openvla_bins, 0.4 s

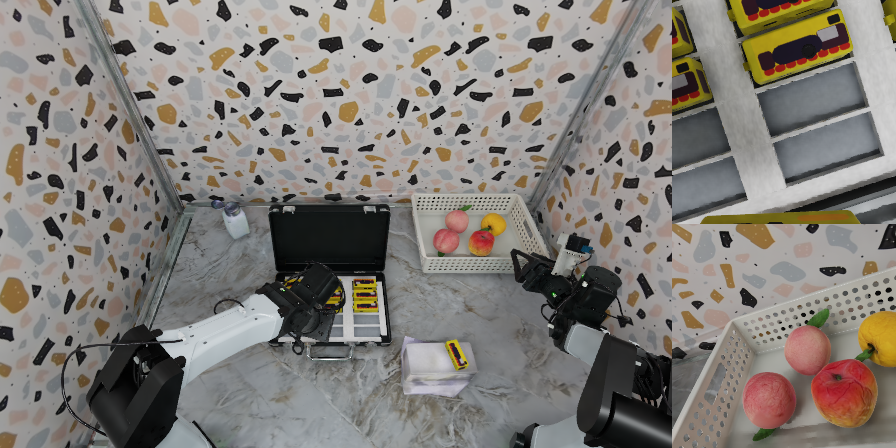R 438 74 862, -22 -59 78, 90 18 39, 59. L -52 223 848, 11 32 94, 96 22 -18, 60. Camera 873, 0 -67 -74

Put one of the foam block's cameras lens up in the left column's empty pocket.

128 128 128 128 128 128 161 103 127 149 128 107 106 128
